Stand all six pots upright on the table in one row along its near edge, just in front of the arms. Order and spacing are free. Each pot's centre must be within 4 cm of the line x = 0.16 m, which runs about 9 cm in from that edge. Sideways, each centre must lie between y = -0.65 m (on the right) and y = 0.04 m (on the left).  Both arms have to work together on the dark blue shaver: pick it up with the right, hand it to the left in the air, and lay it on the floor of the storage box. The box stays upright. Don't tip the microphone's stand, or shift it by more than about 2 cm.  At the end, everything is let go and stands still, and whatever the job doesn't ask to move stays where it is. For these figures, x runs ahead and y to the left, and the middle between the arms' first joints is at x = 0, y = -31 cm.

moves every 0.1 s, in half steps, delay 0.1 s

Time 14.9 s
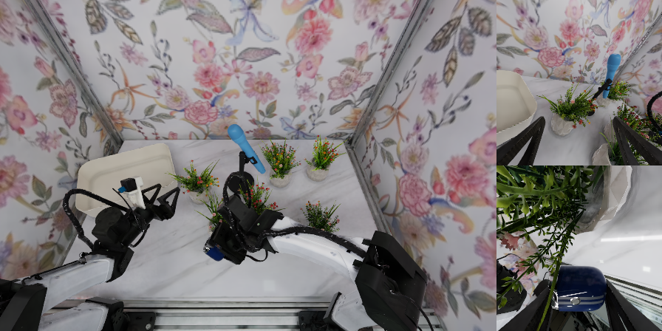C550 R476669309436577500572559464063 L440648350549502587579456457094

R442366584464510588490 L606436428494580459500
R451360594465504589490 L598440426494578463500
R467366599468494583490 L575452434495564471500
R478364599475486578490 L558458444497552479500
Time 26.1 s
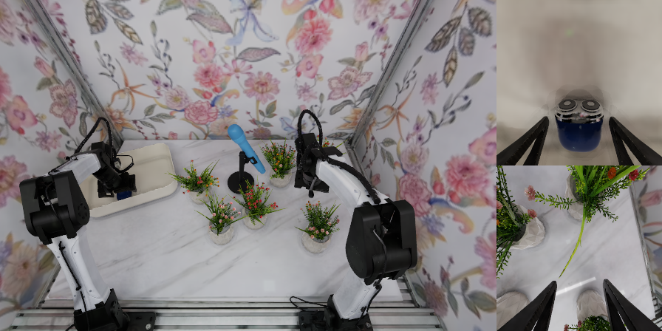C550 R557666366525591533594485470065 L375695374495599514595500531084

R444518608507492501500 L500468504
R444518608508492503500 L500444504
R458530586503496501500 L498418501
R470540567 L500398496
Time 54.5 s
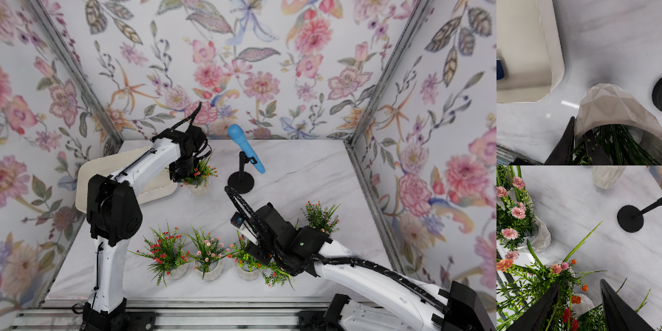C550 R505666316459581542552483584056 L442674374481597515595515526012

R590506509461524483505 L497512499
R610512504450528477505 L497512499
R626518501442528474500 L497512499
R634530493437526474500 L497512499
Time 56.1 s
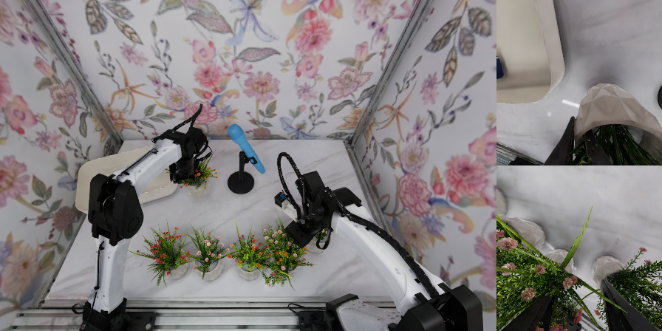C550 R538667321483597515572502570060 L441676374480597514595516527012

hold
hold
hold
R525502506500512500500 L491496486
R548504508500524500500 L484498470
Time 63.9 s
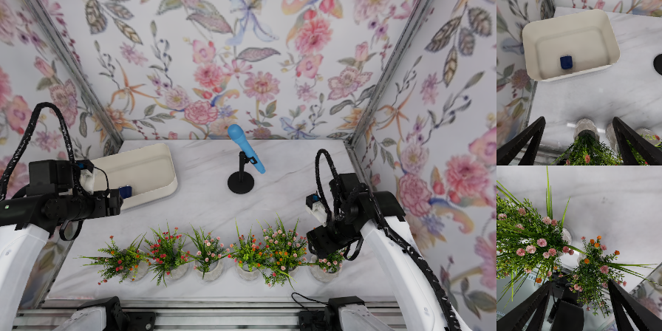C550 R553655309487598513590506543081 L398642332490583556598500518094

R474444600561534511510
R475444607559534512500
R479450601547528511500
R482454594537524509500
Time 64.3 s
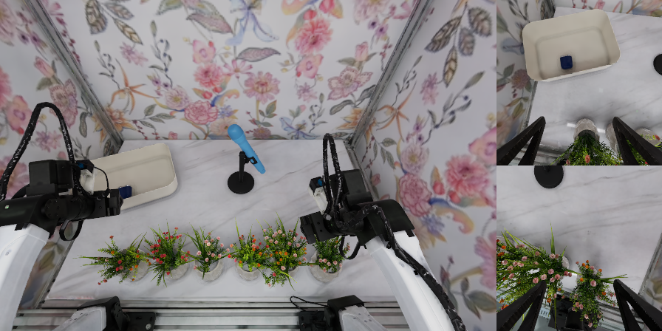C550 R550647321487590541595500530094 L398642332490583556598500518094

R487468570525516506500
R489482552517508503500
R491494533510504502500
R492500526507502501500
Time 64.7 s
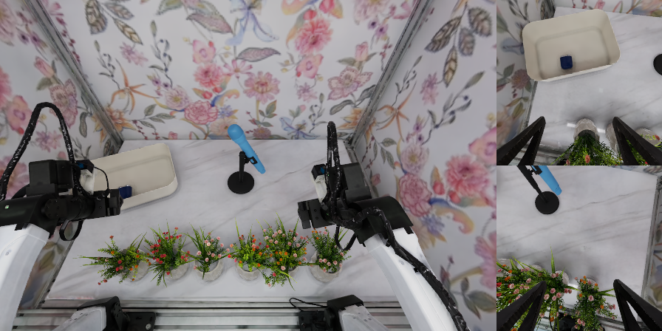C550 R549643328488585552598500522094 L398642332490583556598500518094

R490500522
R490500522
R491502518
R495504513
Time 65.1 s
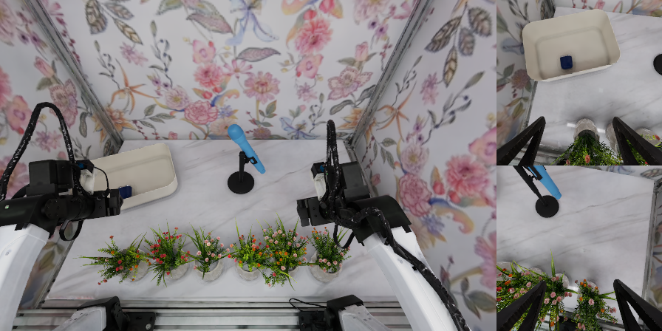C550 R548642330488583554598500521094 L398642332490583556598500518094

R498504505
R500504500
R501506497
R500508496
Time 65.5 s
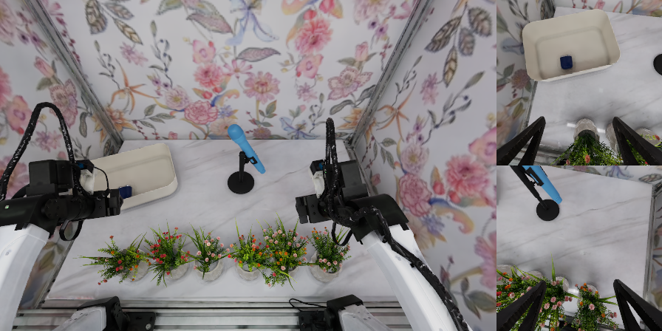C550 R548642331488582555598500521094 L398642332490583556598500518094

R500508496
R500508496
R501504497
hold
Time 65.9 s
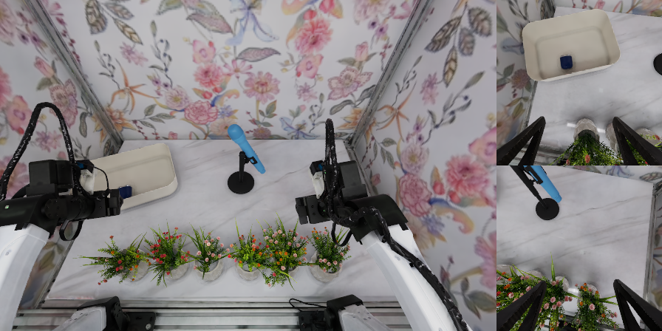C550 R548643331488583555598500521094 L398642331490583555598500518094

hold
hold
hold
hold
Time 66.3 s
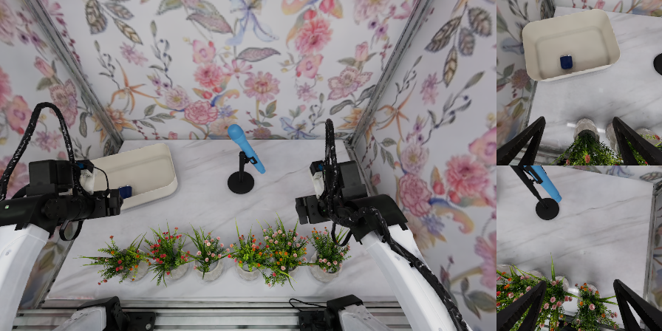C550 R548643331488583555598500521094 L398642331490583555598500518094

hold
hold
hold
hold
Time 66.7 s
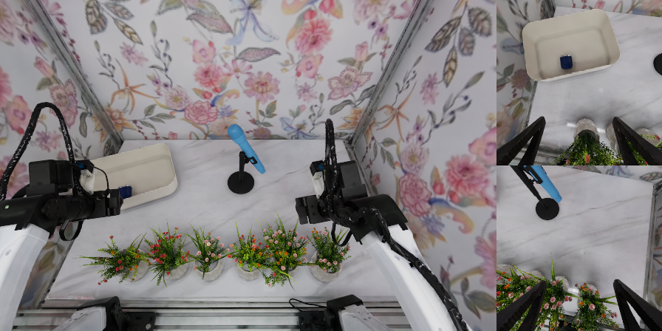C550 R548643331488583555598500521094 L398642331490583555598500518094

hold
hold
hold
hold
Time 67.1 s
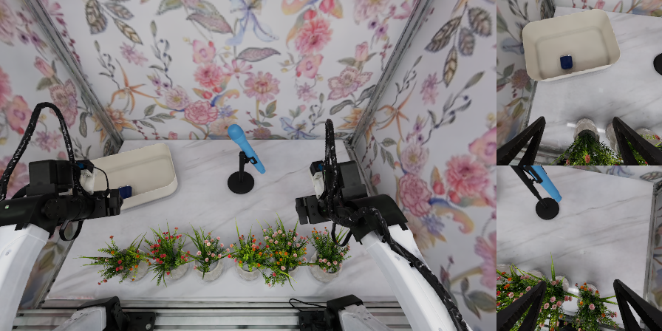C550 R548643331488583555598500521094 L398642331490583555598500518094

done
